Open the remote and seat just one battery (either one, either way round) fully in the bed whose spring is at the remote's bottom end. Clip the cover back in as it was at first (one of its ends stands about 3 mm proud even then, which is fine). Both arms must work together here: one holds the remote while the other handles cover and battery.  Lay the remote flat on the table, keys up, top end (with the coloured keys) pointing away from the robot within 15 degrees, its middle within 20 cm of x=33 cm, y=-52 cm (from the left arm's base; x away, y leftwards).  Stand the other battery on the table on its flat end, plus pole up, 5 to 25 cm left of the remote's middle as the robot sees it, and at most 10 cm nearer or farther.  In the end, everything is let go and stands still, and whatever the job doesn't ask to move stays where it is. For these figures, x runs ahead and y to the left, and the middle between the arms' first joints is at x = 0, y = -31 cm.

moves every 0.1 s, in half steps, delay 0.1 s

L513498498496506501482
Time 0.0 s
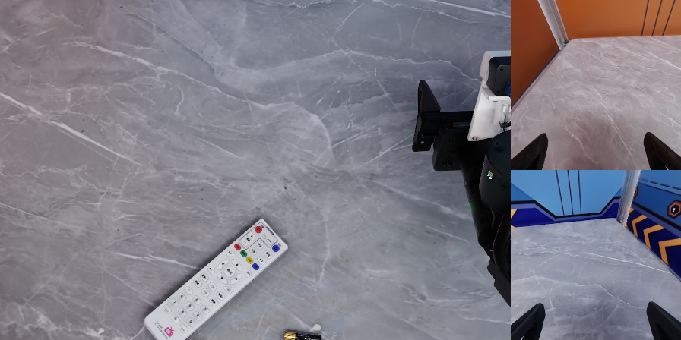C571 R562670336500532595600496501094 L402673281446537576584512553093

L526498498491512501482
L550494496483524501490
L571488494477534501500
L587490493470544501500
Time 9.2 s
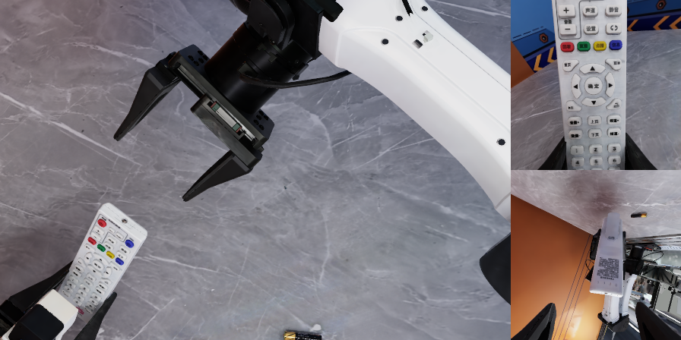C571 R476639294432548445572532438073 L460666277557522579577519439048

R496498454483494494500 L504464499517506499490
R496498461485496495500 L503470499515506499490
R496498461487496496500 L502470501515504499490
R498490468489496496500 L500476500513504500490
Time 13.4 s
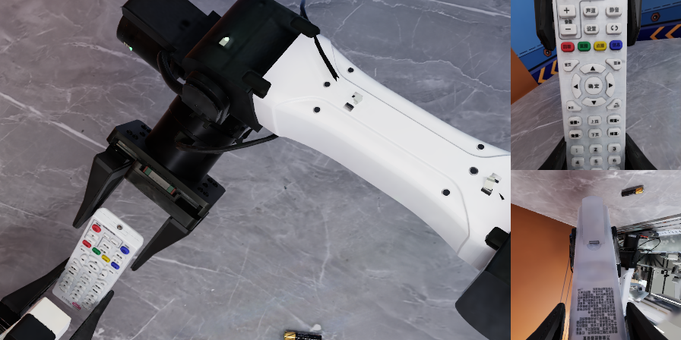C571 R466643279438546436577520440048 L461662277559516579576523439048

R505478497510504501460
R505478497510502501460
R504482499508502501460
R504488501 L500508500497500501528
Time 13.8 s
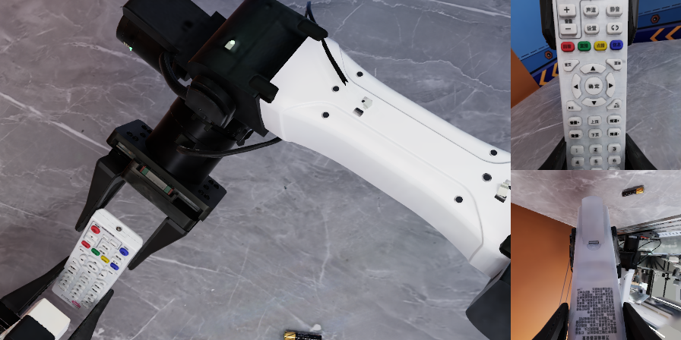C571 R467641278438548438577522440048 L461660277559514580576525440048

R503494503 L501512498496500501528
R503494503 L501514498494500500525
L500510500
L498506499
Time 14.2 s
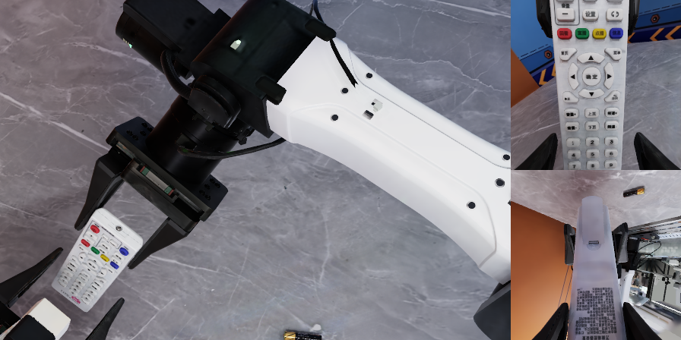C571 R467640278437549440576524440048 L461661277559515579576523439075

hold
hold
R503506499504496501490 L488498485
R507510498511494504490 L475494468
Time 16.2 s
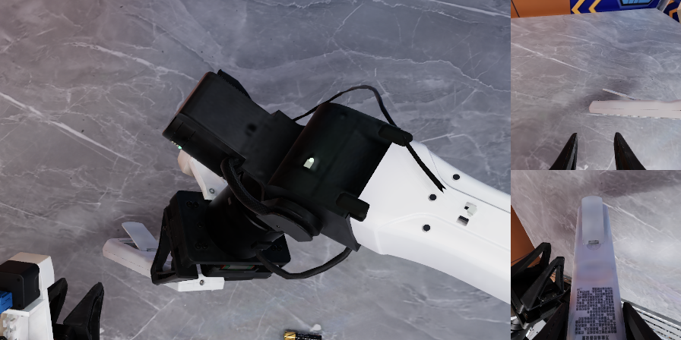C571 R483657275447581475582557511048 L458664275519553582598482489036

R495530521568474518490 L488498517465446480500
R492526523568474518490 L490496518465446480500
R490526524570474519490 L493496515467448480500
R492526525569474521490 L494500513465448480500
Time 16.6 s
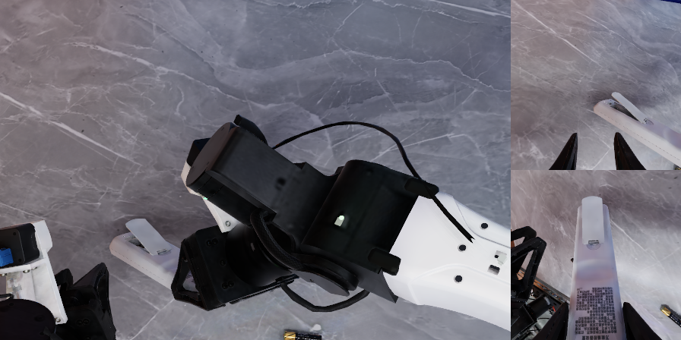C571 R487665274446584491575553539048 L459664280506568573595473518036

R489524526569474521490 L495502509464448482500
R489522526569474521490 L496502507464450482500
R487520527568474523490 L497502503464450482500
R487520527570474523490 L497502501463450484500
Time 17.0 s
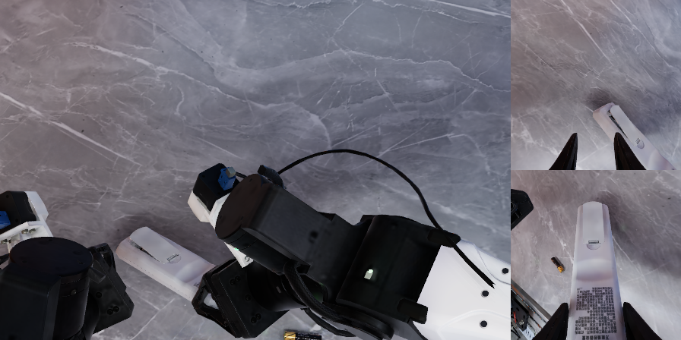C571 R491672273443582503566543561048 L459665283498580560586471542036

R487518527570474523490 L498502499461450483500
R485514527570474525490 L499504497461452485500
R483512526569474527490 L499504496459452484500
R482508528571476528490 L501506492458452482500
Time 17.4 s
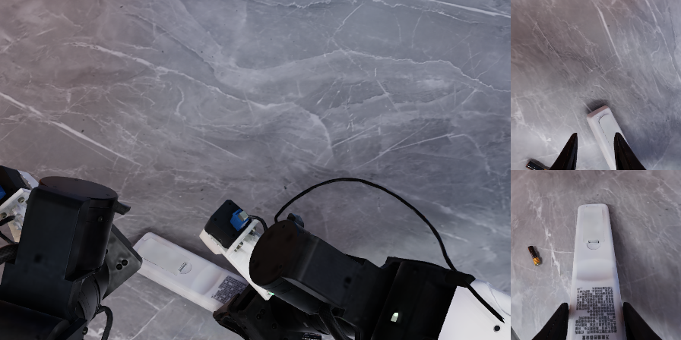C571 R495681273438578514554528579048 L460666287493589544572474564036

R483508526569476527490 L506506489458452482500
R484510524567478527490 L503506486456452481500
R479518525555482525490 L501506485456452481500
R475528525545488523490 L499506483454452480500
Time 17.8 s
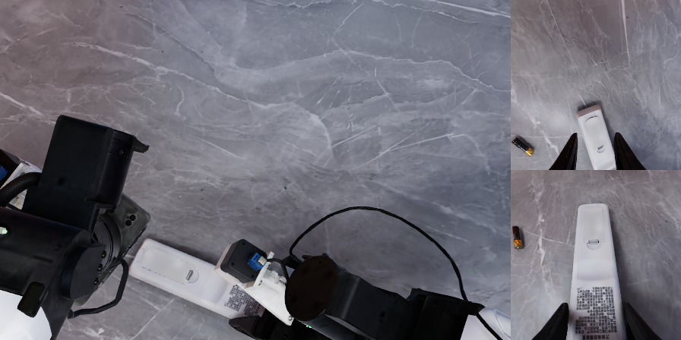C571 R496687274432570523543512590048 L462666290494595530558479579036

R475524523532494519490 L501512479455456483500
R482520517523498514490 L502518475456460485500
R487510513515502511490 L504532470463470490500
R492504510512502508490 L504538468470480494500
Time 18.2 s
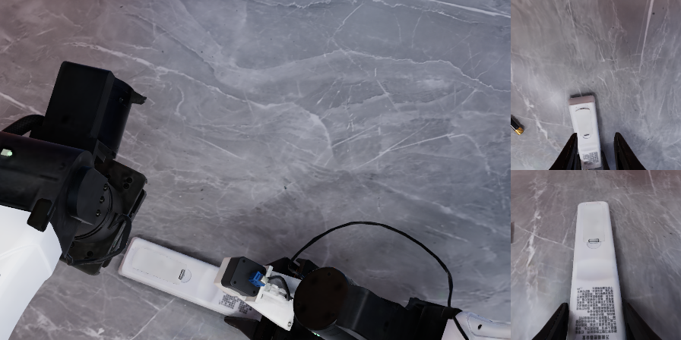C571 R494691276426562527537504593048 L463669293498599512539490591036

R497502509509504505490 L503532472478486497500
R497500509509504505490 L502528475484490499500
R497500509509504505490 L501526479485494499500
R497500509509504505490 L501528479487494500500
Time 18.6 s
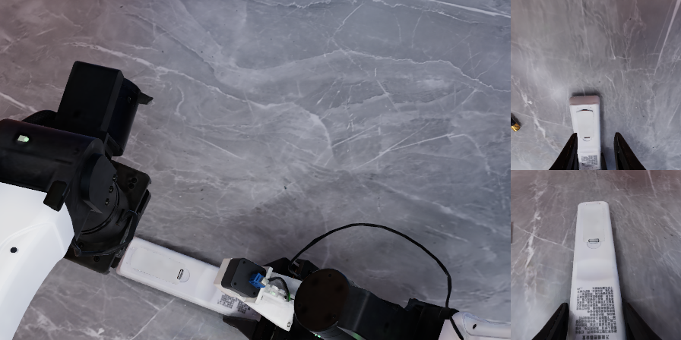C571 R494692276426561528537503593048 L464673292499600507536494593036

R497500508507504504490 L501530477487496500500
R497498508506502502490 L501532477487496502500
R498496506 L503524480487496500500
R497496503 L502524482489496501500
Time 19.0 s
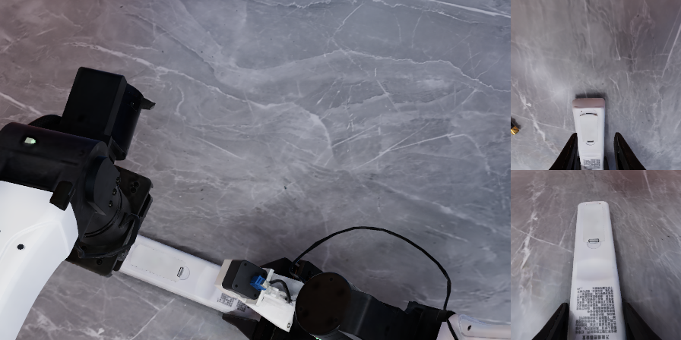C571 R494692277426560530538501592048 L464677291499600505536496593036

R497498501 L502524482489496501500
R496496501 L503522480489496501500
R496496499 L501518479489496501500
R498498499 L501514479489496501500
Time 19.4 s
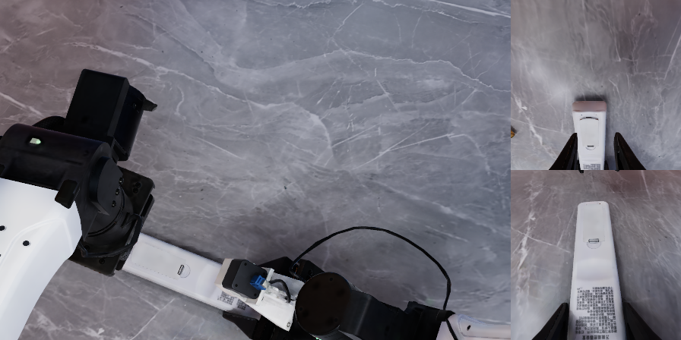C571 R494692277426559531539500592048 L464678291499600505536495593036

R496498499 L499512478487496500500
R496496499 L499512478487496500500
R498496499 L499512478489496501500
R498498499 L502508482491496501500
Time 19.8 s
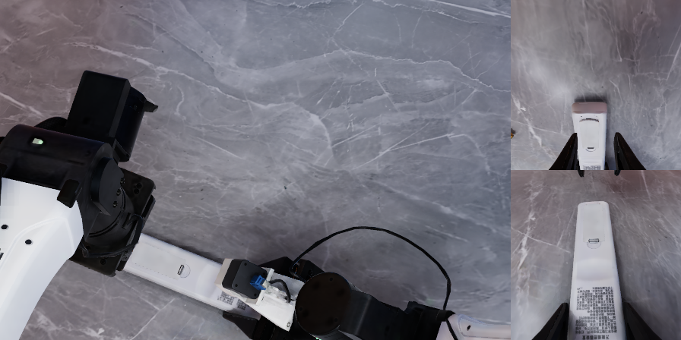C571 R494692277426559531539500592048 L464679291499600504535496593036

R498498499 L499504483491496501500
R498498499 L498502487493498502500
R498498499 L499502491
R498498499
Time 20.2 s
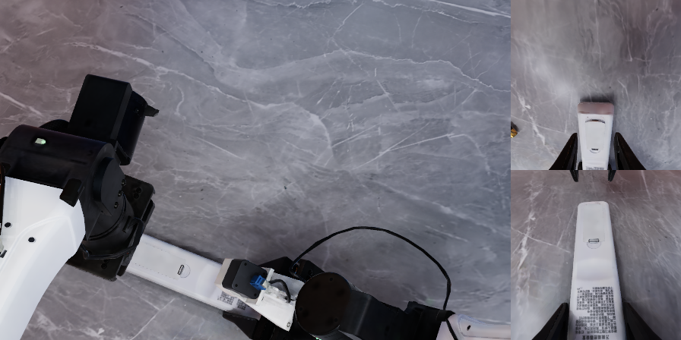C571 R494692277426559531539500592048 L464680289498600501534500594036

hold
R498498499
L501496503
L501496504
L501498504
L501498504
L501498504
L501498504
L501498504
L501498504
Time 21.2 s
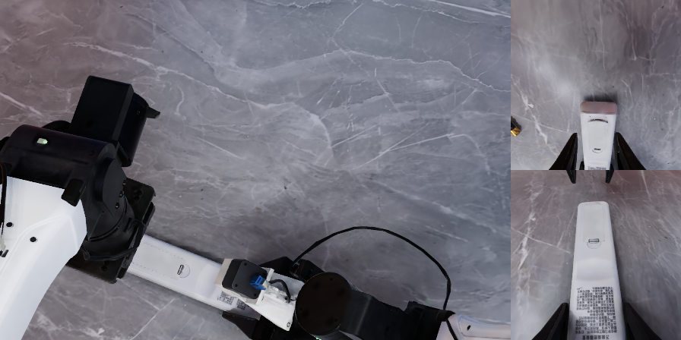C571 R493692277426559531538500592048 L464680289498600500534500594036

hold
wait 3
R499500502499502502490 L505502497
L510502495
R498500499495502503490 L522506491
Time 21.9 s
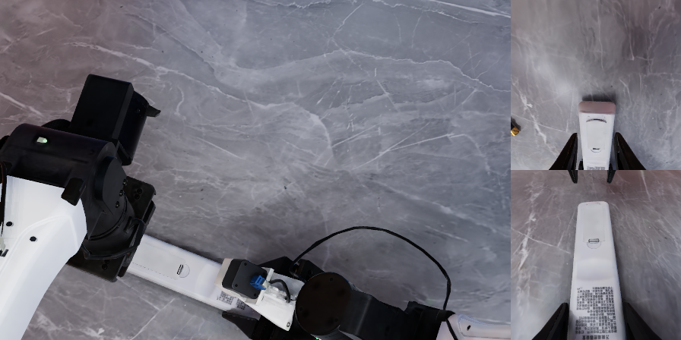C571 R493691277425558531538500592048 L464680289498600500534500594036

R501504498491500501490 L532510485500502500500
R501506498491500501490 L525522487
R501506498491500501490 L512532489
R502506501493502502490 L500532494
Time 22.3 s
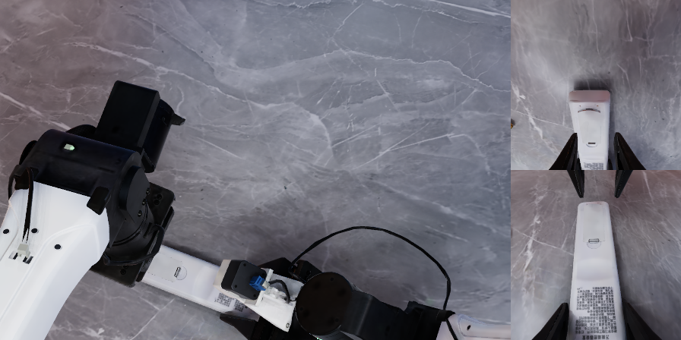C571 R493691276424558529537502593048 L470681287498600501537500593036

R502506501494504500490 L495532496
R502504501496504501490 L494530498
R502504501 L495532496
R502504501 L495526496
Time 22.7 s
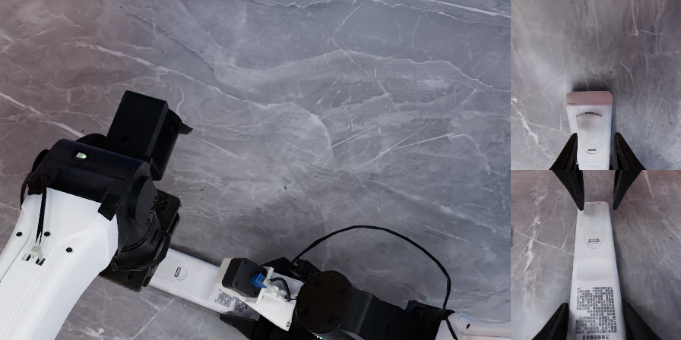C571 R493692276424558528538504592048 L470684287498600501537500593036

R502504501 L495526496
L493526496
L493524496
L494522494
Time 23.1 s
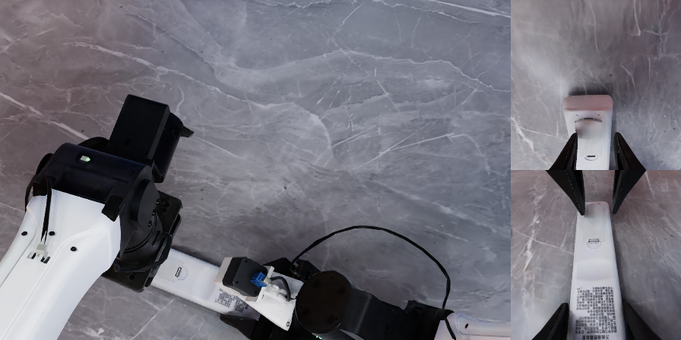C571 R493692276424559528538505592048 L470687288499600501537499593036

L494518494
L494516494
L494516494
L494514494
L494514494
L494514494
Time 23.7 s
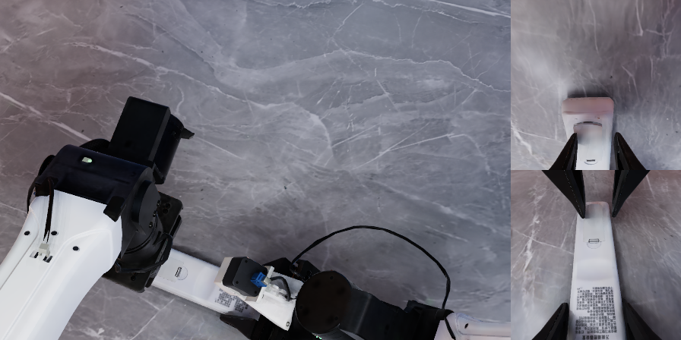C571 R493692276424559528538505592048 L470687288499600501537499593036

L494514494
L494512494
L492512491
L492512491
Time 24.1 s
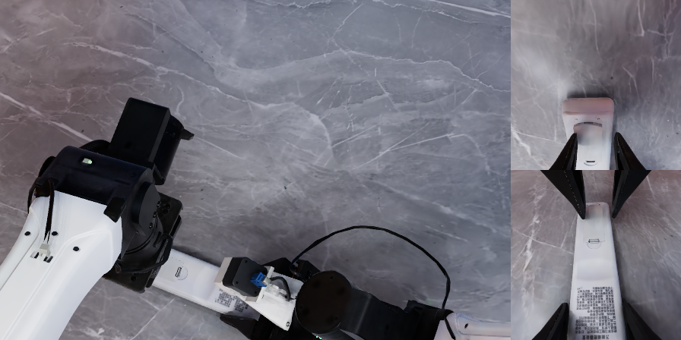C571 R493692276424559528538505592048 L470688288499600502536499593036

L492512491
L492510491
L492510491
L492510491497498501481
L492510491497498501481
L496510499500498500490
L496512499
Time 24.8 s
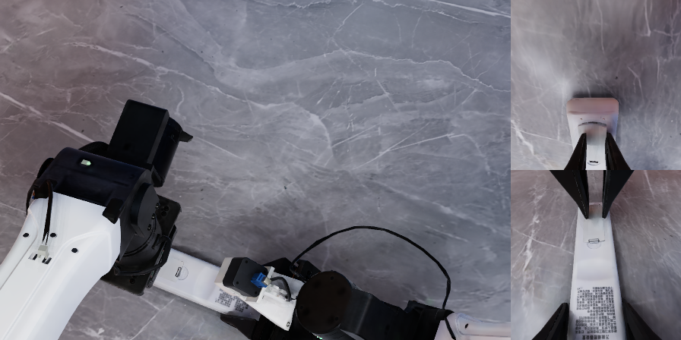C571 R493692276424559528538505592048 L469688287499600501536500593018

L497510497
L497510497
L497510497
L497510497
L497510497
L497510497
L497510497
L497510497
L497510497
L497510497
L497510497
L497510497
L497510497
L497510497
L497512497
L497506497498500499519
L497500497498500499519
L491498495498498499511
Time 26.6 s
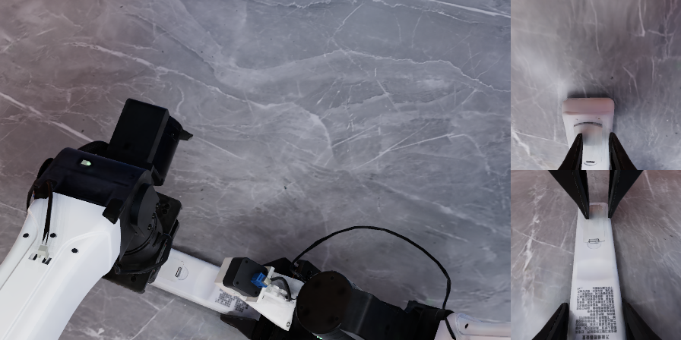C571 R493692276424559528538505592048 L470688289500600504536496593036

L484494486
L479494487495498503500
L475494485497498503500
L475494485
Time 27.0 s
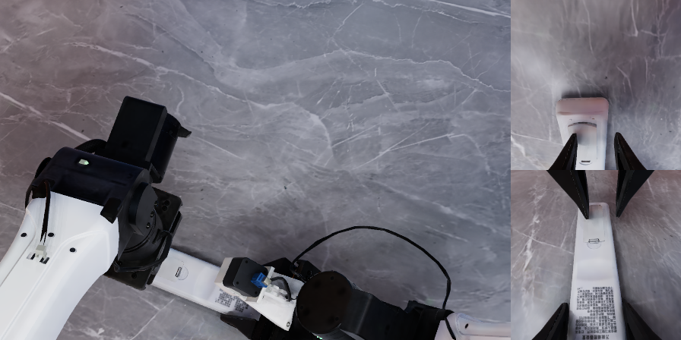C571 R493692276424559528538505592048 L470687289501600504535496594036

L475494485
L477500486496498505500
L477506486496498505500
L481510487496500505500
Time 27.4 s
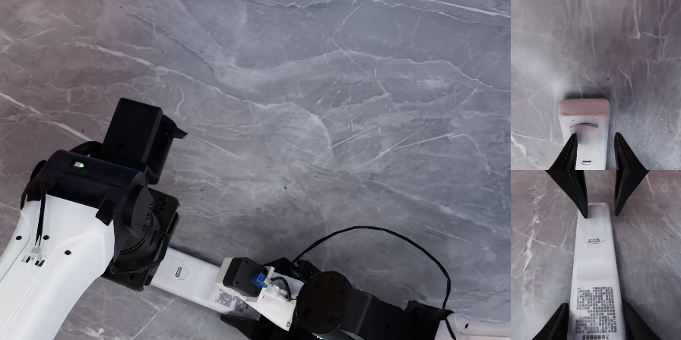C571 R493692276424559528538505592048 L470687289502600504534495594036

L482512490496500505500
L482512490496500505500
L482512490496500507500
L482512490496500507500
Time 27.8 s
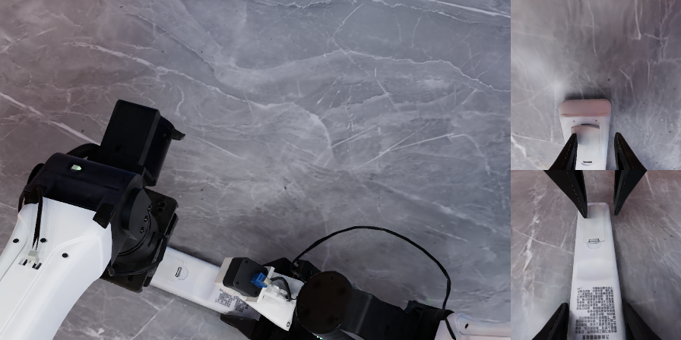C571 R493692276424559528538505592048 L470687289502600505534495594036

L482512490494500506500
L482512490494500506500
L482512490494500506500
L482512490494500506500
L482512490494500506500
L482512490494500506500
L482512490494500506500
L482512490494500506500
L482512490494500506500
L482512490494500506500
L483498488494500506500
L483486488494500506500
L483470488492502506500
L484452486491502508500
L488454492494504506500
L496462501
